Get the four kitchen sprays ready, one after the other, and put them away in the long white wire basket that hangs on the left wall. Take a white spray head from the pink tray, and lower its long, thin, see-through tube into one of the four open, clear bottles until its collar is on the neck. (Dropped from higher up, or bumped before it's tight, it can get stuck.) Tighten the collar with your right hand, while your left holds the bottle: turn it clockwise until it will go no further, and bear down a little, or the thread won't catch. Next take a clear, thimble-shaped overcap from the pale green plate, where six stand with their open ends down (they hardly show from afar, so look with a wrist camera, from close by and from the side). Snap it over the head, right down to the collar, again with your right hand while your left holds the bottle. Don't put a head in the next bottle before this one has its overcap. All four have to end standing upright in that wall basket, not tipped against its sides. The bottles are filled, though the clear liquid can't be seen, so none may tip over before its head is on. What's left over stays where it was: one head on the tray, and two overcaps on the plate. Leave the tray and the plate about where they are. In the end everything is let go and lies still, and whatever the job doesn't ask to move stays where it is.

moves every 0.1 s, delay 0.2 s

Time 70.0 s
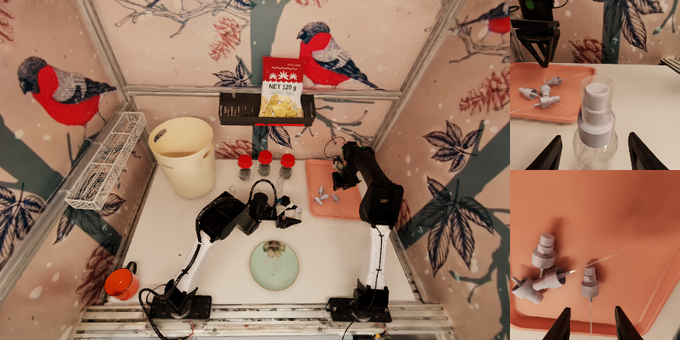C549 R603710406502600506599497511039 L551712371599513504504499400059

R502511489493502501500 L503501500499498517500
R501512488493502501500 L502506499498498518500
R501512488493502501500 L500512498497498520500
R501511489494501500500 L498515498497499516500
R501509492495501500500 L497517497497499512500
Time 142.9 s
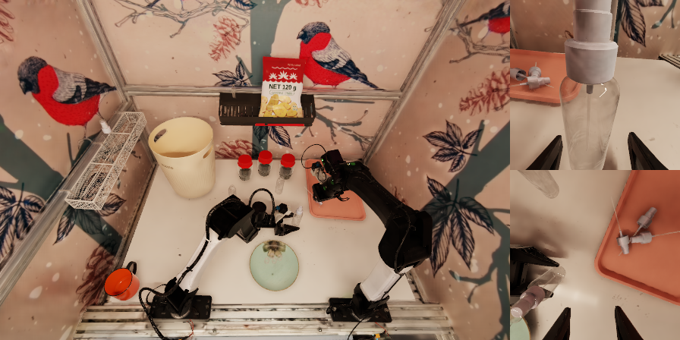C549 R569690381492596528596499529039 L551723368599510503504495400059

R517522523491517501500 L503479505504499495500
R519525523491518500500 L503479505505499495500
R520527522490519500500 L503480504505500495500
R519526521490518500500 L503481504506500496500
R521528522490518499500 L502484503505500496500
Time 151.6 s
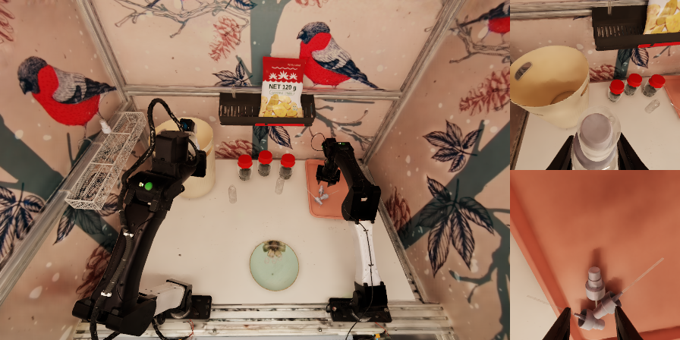C549 R586713415504600508595499469039 L459623373508549587600501491036

L456493505500478501490
L453491504500477501490
L457491504501479501490
L455491503502478501490
L453492502502477500490
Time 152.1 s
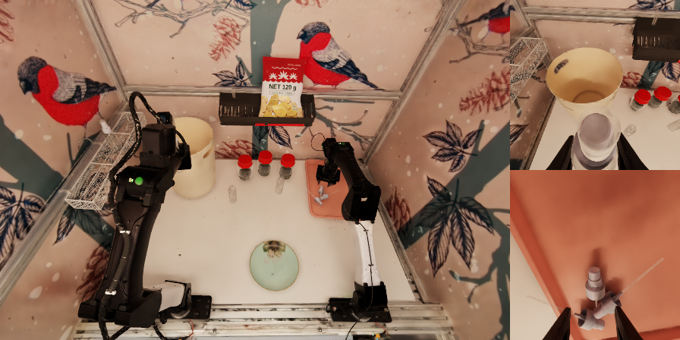C549 R586713415504600508595499469039 L445619374489548587599501512036

L457492503502479500490
L456491503502478500490
L454491502502477501490
L458492502502479501490
L455493501502478501490
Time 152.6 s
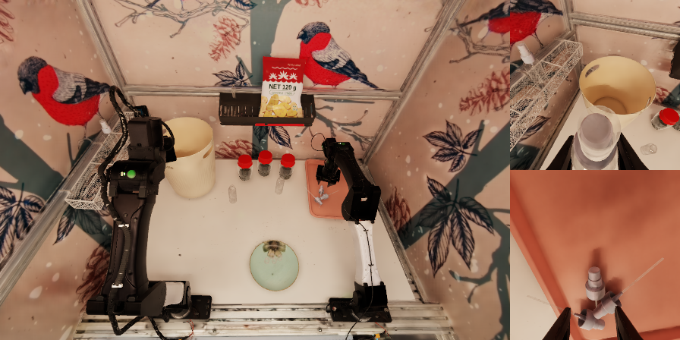C549 R586713415504600508595499469039 L429615375466546582593501537036

L453492500502477501490
L457493500502479501490
L456493500503478502490
L454494499503477502490
L457493499503478502490
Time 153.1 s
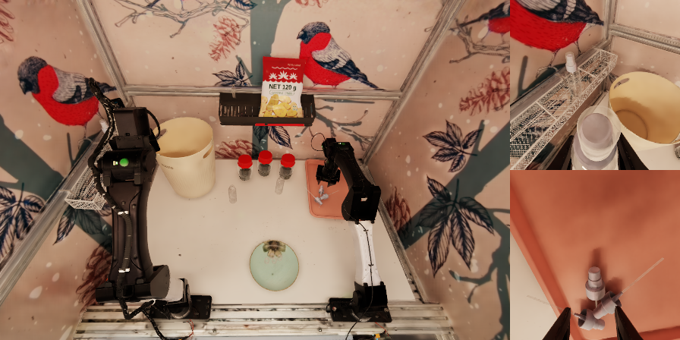C549 R586713415504600508595499469039 L415611376449544574583501556036

L455493502504479502490
L453494505504480502490
L461495504503484501490
L461496511503487501490
L461498516503490501490
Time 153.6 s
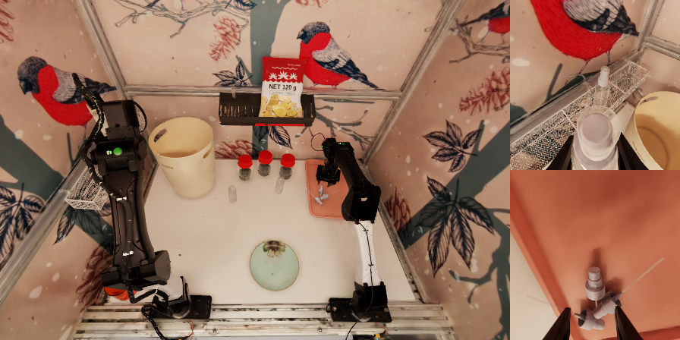C549 R586713415504600508595499469039 L399609377432541561567501574036

L456500521503492501490
L456503527502495501490
R500508499503498499500 L462507528
R500517497505496499500 L467508527
R500514498505497499500 L478515518
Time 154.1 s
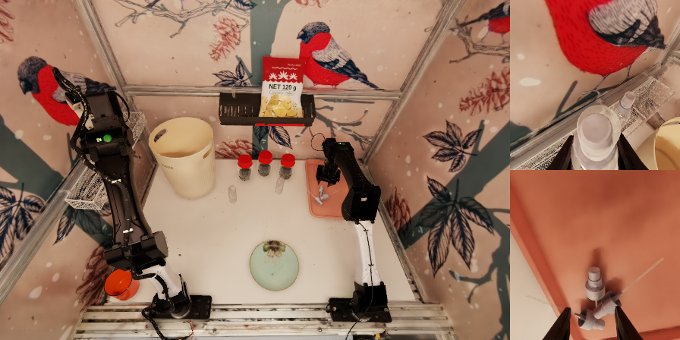C549 R586713415504600507595499469039 L384610383426541553558500581036

R500501510508498499500 L485520512502501502490
R500498517509499499500 L491527508
R500503511506499499500 L493521502504500503490
R500508506504499499500 L494510499508499504490
R500510503 L494503498509498505490
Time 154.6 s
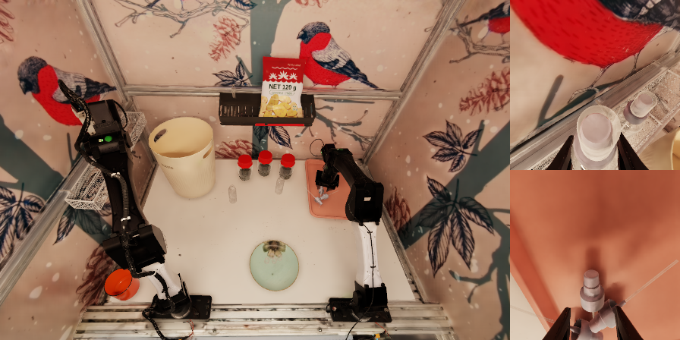C549 R586719412504600508596499471039 L379622388428546552560503580036

R500509502 L493500499509498505490
R500504503 L493496500507498504490
R500504502 L493497499506498504490
R500504502 L494497498505498504490
R500504501 L494501497504498503490
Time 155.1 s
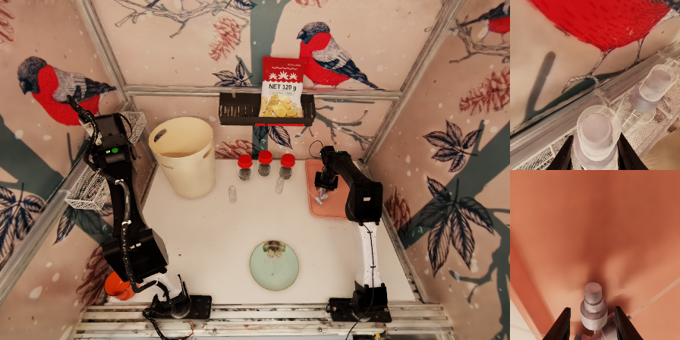C549 R586723414504599510596499471039 L379630389428543554560501580036

R500505500 L494501497504498503490
R500507499 L494500497504498503490
R501507499 L495501496504498503490
R500507499 L495503497502498502490
R501506499 L494503497502498502490
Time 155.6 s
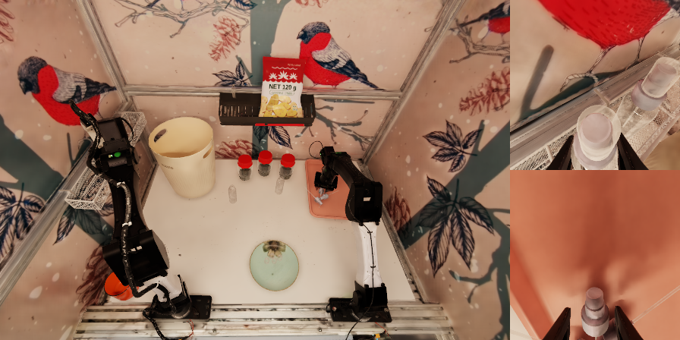C549 R586724414504599511596499471039 L379632389427541555560500580036

R501505499 L494503498
R500504498 L494503498
R501504498 L494503498
R501504498 L494503498
R500502499 L494503497
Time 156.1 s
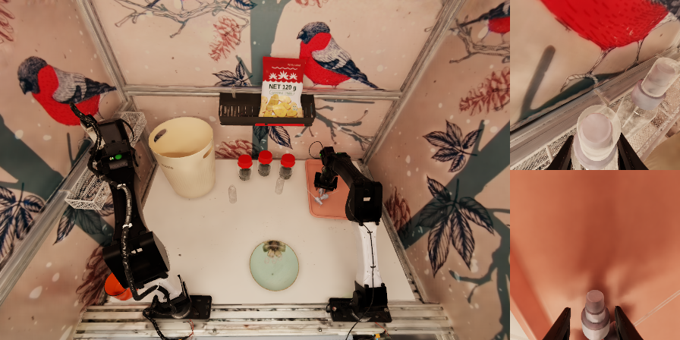C549 R586724415504599512596500471039 L379632389427539556560499580036

L495503497
L495503497
L496503497
L496503498
L497503498
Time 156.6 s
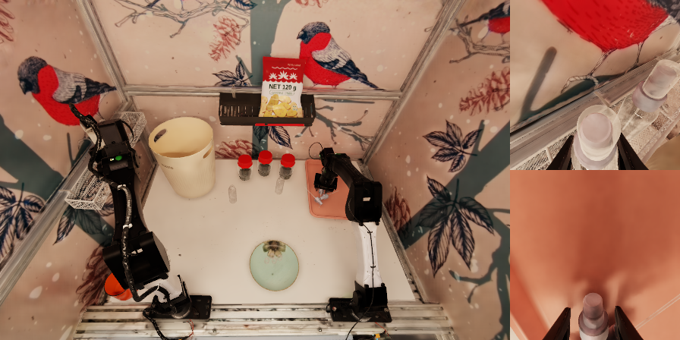C549 R586725414505599511596499471039 L378632389426538556560498580036

L498503498
L500503499
L500503500
L500503500
L502502501
L504501502
L503501502498500499523
L503501502498500499523
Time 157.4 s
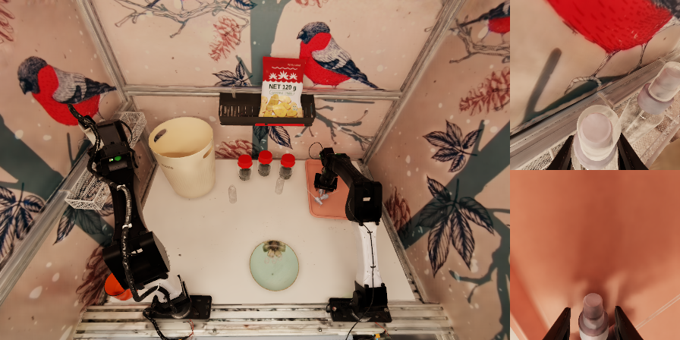C549 R586725414505599511596499471039 L377632388426538555559498581036

L504501502499500499519
L504498505
L504496506
L505496506
L504496505
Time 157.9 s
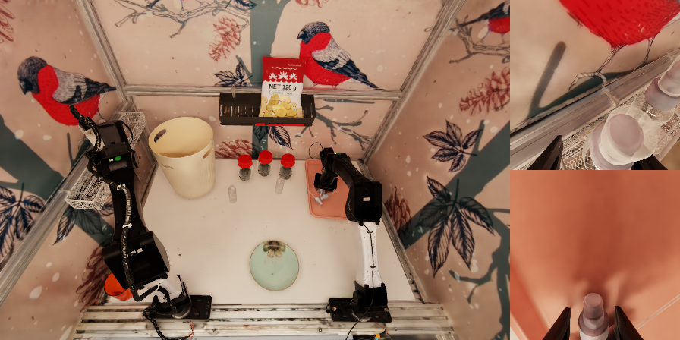C549 R586725414505599511596499471039 L377634387424539552557501582058

L513491497
L524487489
L533485479
L537480469
L532481465503498501500
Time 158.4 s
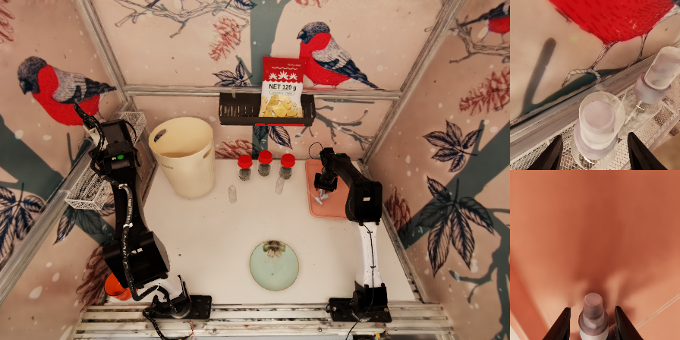C549 R586725414505599512596499471039 L381634388426541554559501581058

L533492468501500500508
L535505474498502499508
L535511480497503498505
L536516488497506498500
L536519494497509498500
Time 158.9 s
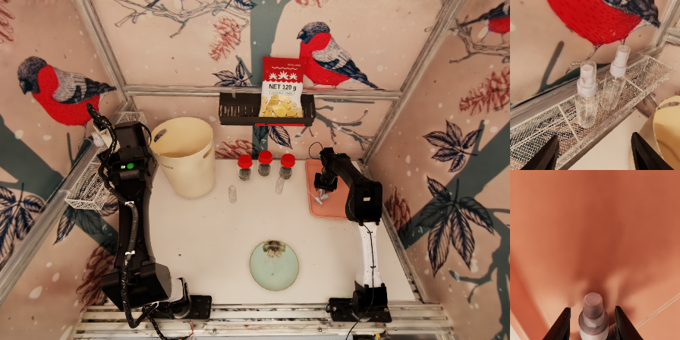C549 R586725414505599512596499471039 L395626380427537558562499579065

L536522499497512498500
L537522503497514498500
L539521506498515498500
L541520508499517498500
L542519510501518498500
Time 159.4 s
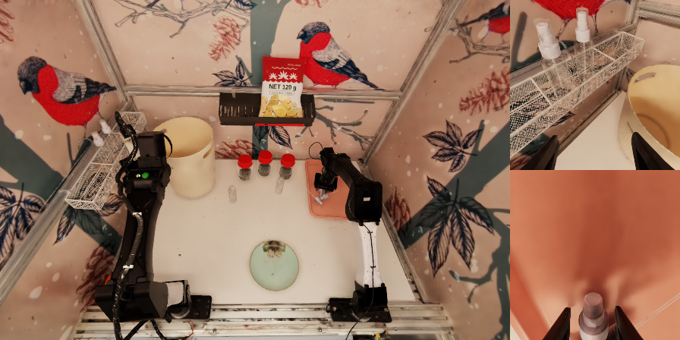C549 R586725414505599512596499471039 L410633379436541565572502570066

L542517510501518498500
L542515510502519498500
L543514511502519499500
L543516511502519499500
L543515511502520499500
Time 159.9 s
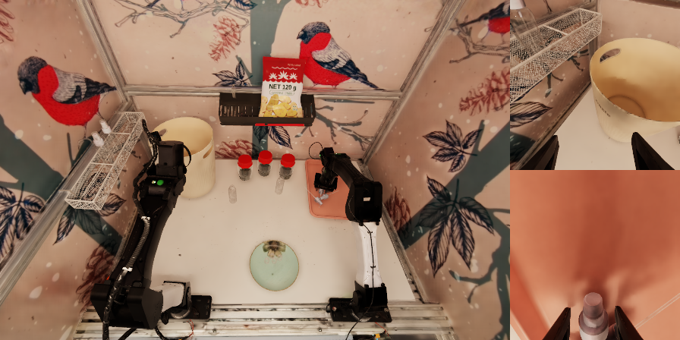C549 R586725414505599512596499471039 L428643383454546576586502551066

L543515511502520498500
L543515511502520498500
L544515511503520498500
L545517511502520499500
L545518512502520499500
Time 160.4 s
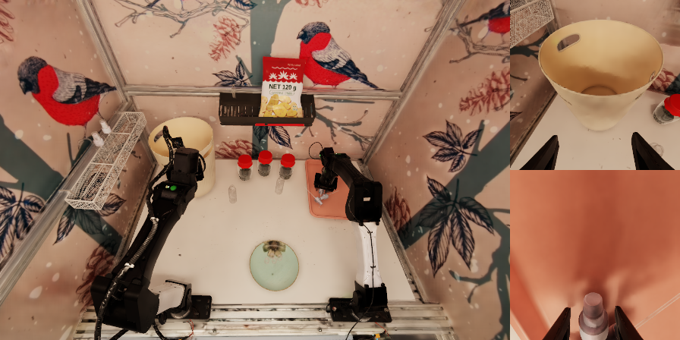C549 R586725414505599512596499471039 L442650386471548583595502532066

L546519513502520499500
L546522513502521499500
L546523513502521499500
L547521513502521499500
L547519513502521498500
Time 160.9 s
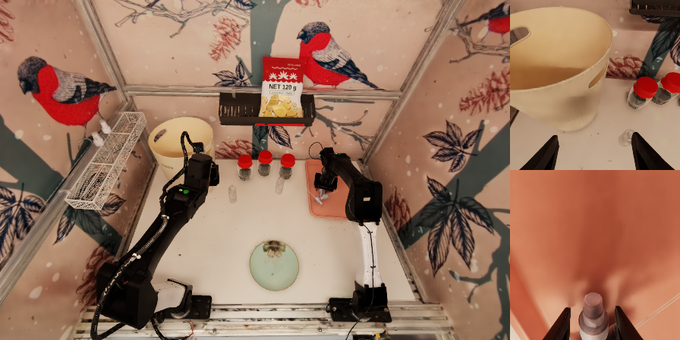C549 R586725414505599512596499471039 L459659390493549587600501508066

L548520512503521498500
L547521511503521498500
L535514507503516499500
L535513507503517499500
L537513507504518498500
